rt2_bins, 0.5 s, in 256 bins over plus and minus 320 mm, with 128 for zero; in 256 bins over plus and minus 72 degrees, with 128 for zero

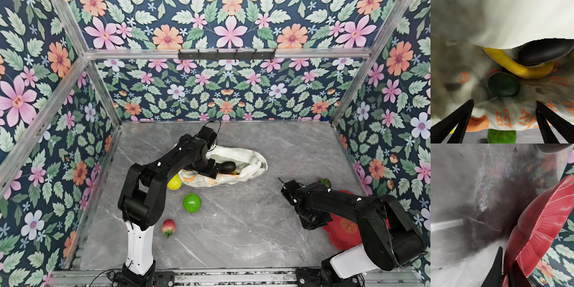R 188 -337 32, 3 -61 -79, 7 -79 61, 9. L 388 113 82, 20 -7 -98, -36 -93 0, 95. Camera -115 69 882, 63 -1 -78, -2 -100 0

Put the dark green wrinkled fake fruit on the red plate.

0 128 127 129 127 128 127 255 128 128 128 128 128 128 0
